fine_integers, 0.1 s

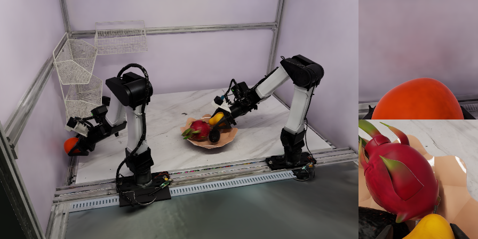R 249 -49 70, 10 84 -54, 99 -5 10, 58. L 202 569 57, 9 87 -48, 100 -10 2, 74. Camera -787 325 742, 84 -17 -51, -20 -98 0
24917,-4884,7048,-16440,-16519,-10057,5755,20189,56897,5746,-16519,-15116,-9986,7368

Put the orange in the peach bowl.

25302,-4448,7318,-16012,-16758,-10601,7712,19062,56053,6244,-16410,-15241,-9320,6681
